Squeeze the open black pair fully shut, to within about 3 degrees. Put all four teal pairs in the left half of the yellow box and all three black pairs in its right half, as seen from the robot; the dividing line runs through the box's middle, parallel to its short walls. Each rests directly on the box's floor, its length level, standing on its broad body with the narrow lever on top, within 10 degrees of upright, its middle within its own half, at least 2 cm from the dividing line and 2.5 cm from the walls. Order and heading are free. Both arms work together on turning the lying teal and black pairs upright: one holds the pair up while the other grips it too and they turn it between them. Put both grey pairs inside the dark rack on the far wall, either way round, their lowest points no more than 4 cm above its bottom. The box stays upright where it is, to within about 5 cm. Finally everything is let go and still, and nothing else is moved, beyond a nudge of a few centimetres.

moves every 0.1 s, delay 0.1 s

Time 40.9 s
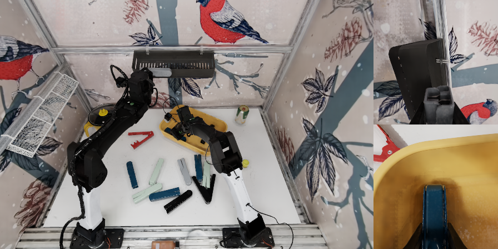C549 R482710413447578535557502582026 L456619432488501599512401502028

R494472493503498503490 L492458491512500497490
R497464497503499503490 L492461491511500497490
R500454500503499503490 L493467492508500498490
R500440498502501502490 L495476492506500498490
R499427497502504501490 L497482493504501499490
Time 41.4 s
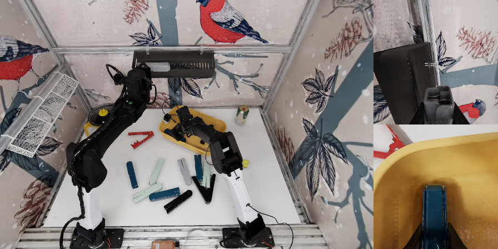C549 R482709412447578533556503583026 L454612432487493599510401494028

R504427486499509499536 L499490494
R510432473497513496536 L500498498
R515441468495515495529 L502506502
R520454463494517494500 L503510504497501501490
R524469459492519492500 L502511504497500501490
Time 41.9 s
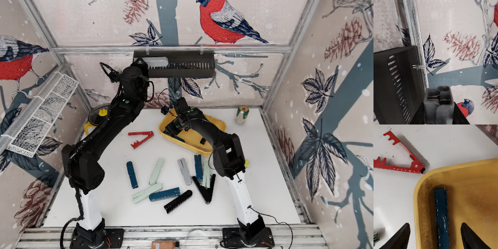C549 R481689404452581534562504578061 L453605429488488598508401489028

R527481459491519491500 L502511504497500501490
R526485459492520491500 L502511503497500501490
R526486458493521492500 L502510503497500501490
R526485460494520493500 L502510503
R525487461495520493500 L502509503
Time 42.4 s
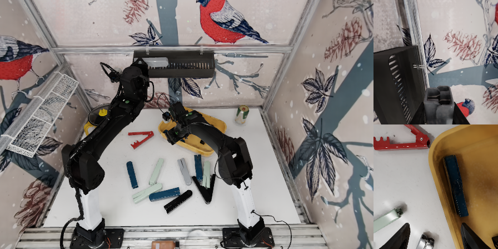C549 R486689389467590529574506567061 L453606429488489599509401490028

R525490462495521493500 L502507503
R525493463495521492500 L502507503
R524499465495520492500 L501506503
R523502470496519493500 L501505503
R522503475497518493500 L502505502
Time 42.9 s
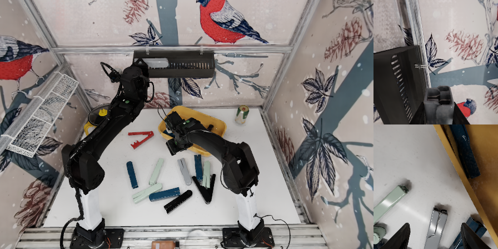C549 R491692373480595524585505552061 L453606430488490599509401491028

R520500480498516494500 L501505502
R516498488500513496500 L501503501
R514497493502511497500
R512496497503510497500
R509494500503508498500
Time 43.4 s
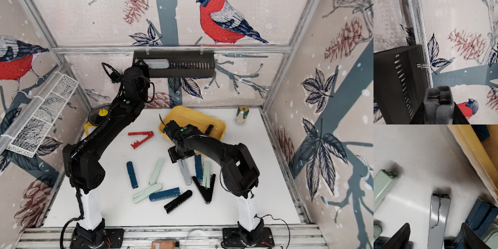C549 R495699366490598518591502541061 L454608430488490599510401492028

R507494501504507499500
R508496501503506498500
R508499501503506498500
R508499501503506497500
R508499501503505497500
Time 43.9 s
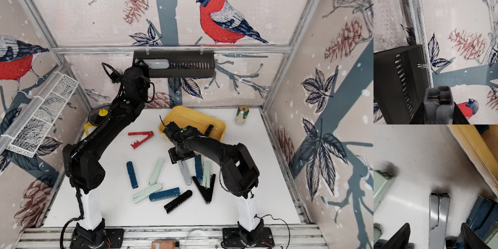C549 R495700366491598519593502537061 L454608430488491599509401492028

R508497501503504497500
R508497501503504497500
R508497501502504497500
R508497500502504497500
R508497500502504497500
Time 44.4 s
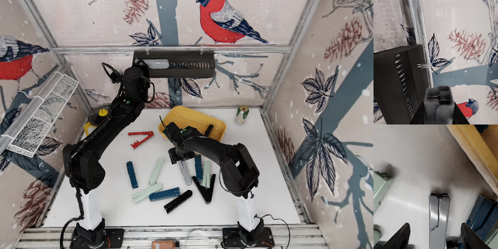C549 R495701366491598519594502535061 L454608430488491599509401492028

R507497500502503498500
R506496500
R503495500
R501493500
R501493500
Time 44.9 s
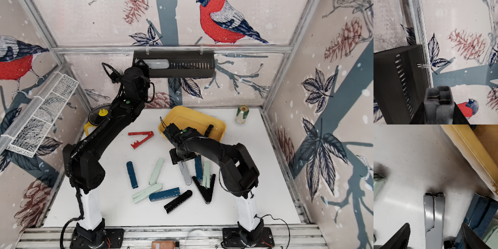C549 R497702366495598520595498532061 L454608430488491599509401492028

R500494500
R500496500
hold
hold
hold
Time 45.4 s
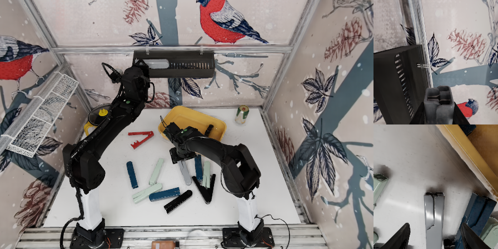C549 R497700366494597522595499532061 L454608430488490599509401492028

R500507495500501500500 L501500511
R500513490500502500500 L503499521
R500521493 L506499534500500504490
R498524502 L505500539498499508490
R495525509503502502500 L501502531496499517490
R494528512503502502500 L500504521494498524490
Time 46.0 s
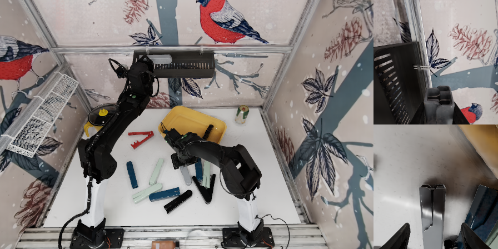C549 R499706362496598519595498532061 L457608441487488598511401489028

R495528511502502502500 L499505512493498529490
R497531510 L500501508494498531490
R498525508 L499501505494498532490
R498518507 L498502504494498533490
R499513506500501500480 L497503502494498533490
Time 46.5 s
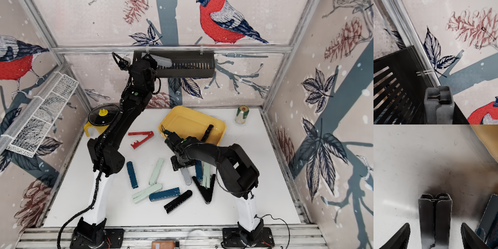C549 R498712363494597522595499531061 L457610446488489599541409495028

R500512505500501499480 L497502501495498533490
R501513504499501499481 L497502501496498524490
R502513504499501499491 L497498500498499516490
R501511503499501499487 L499495498499500509518
R501508501499501499491 L502494497499501506518
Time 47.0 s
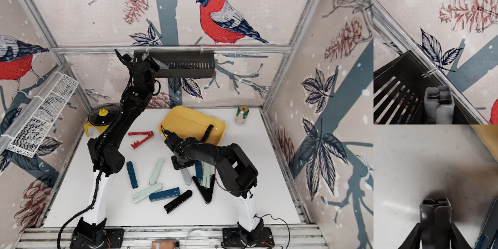C549 R497714364494597522595499531031 L458612447489490599564424500029

R501504501499501499479 L503493497499501504514
R501504501499500500479 L502497499497500504500
R501494501499500500480 L495497499497499503500
R500485501 L489500499497499503500
R501472501 L485504498496499504500
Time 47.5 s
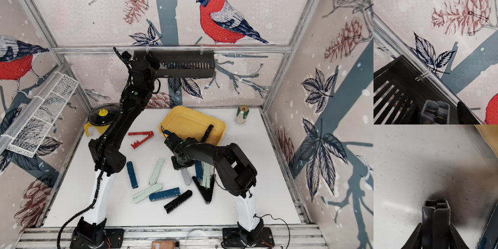C549 R497714364494597522595499531029 L458609447490488599565424498045

R500459500500500500490 L480500495497499503500
R499448501505504507490 L476495493498499503500
R500442501510507512490 L474493493498499503500
R502435503514510517490 L482490485
R502431506516512520490 L490488476
